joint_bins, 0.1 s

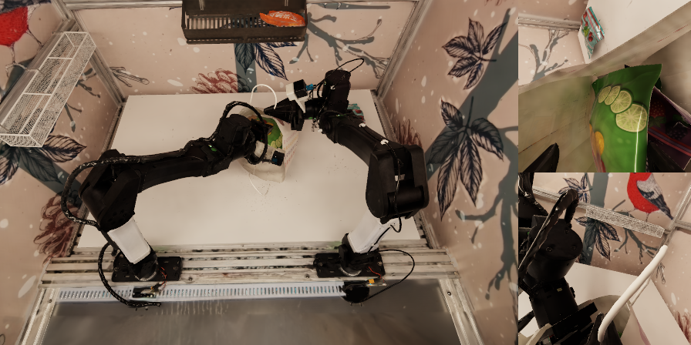R joints 11 94 66 23 -81 -21, 349 -72 308, -3 100 -1, 97 3 25, 2. L joints -46 99 66 6 -2 83, 359 -65 181, 63 -60 -48, -41 26 -87, 74. Camera -182 -43 855, 52 0 -85, -2 -100 -2

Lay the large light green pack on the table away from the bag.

128 128 128 128 128 128 1 128 128 127 129 128 128 205
